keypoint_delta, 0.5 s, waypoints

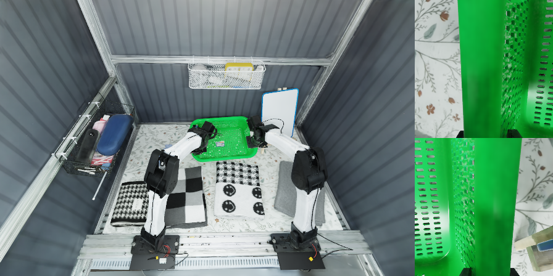R 279 760 614, 15 88 46, 98 -21 7, 23. L -73 761 574, -29 86 43, 95 23 19, 26. Camera 864, 1 76 65, 100 -1 0

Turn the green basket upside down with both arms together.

R509502472489430583467442577 L502505476485420585507432583
